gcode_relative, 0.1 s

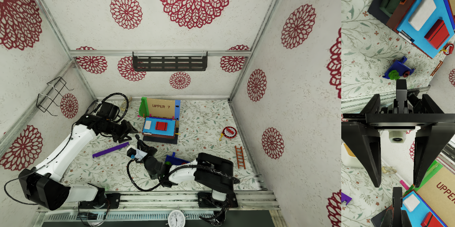R 231 95 209, 87 50 -1, 41 -71 57, 8. L 266 134 231, 21 -55 -81, 41 -70 59, 48. Camera -130 -64 879, 64 0 -77, -1 -100 0

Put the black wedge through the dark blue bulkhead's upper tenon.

T1 G91 G1 X0.0 Y0.0 Z0.0 A0.0 B0.0 C0.0 S0.0
T2 G91 G1 X0.8 Y-1.2 Z-2.4 A0.0 B0.0 C0.0 S48.6
